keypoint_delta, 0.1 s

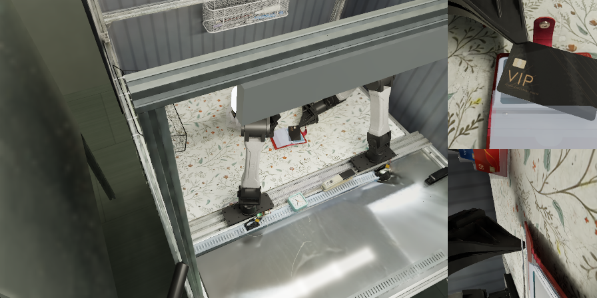R 358 1127 977, -89 27 -37, 30 95 -2, 0. L 220 1156 938, 78 59 20, 25 -1 -97, 0. Camera 1173, 0 80 60, 100 0 0

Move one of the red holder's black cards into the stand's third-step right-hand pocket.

R498497507498503506498503508 L496508494493510497492511497
